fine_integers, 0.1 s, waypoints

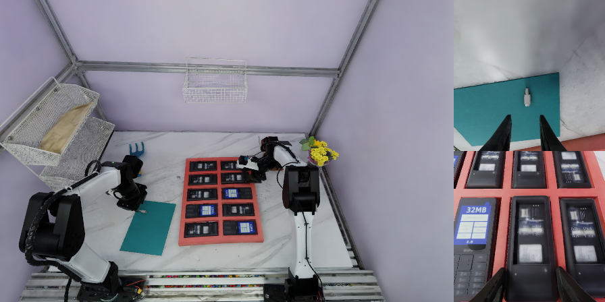R 456 -148 45, -4 67 -74, 100 8 2, 55. L 279 287 60, -1 0 -100, 97 -23 -1, 31. Camera -98 -54 862, 65 0 -76, 3 -100 3
45592,-14841,4516,-17060,-18642,-6796,5472,27864,28710,5971,-24629,-19436,53,3125

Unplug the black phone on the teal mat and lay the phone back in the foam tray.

45494,-14700,3712,-17075,-18487,-6632,4028,27850,28676,5997,-24576,-19456,96,3190
